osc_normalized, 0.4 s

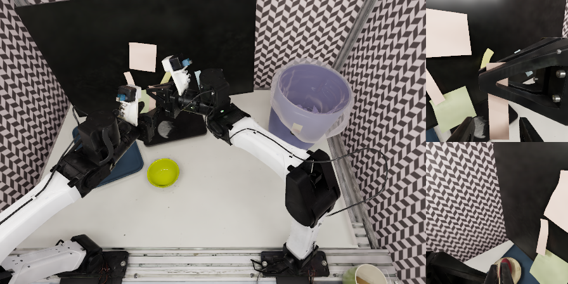R 371 112 366, 29 96 0, 91 -28 -30, 1. L 342 121 331, 91 -36 -19, -37 -93 0, 45. Camera -114 -46 861, 55 -1 -84, 0 -100 1

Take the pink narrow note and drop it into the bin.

[0.131, -0.288, 0.018, -0.085, 0.036, -0.160, 0.99, 0.000, 0.000, 0.002, 0.000, 0.000, 0.000, 0.01]
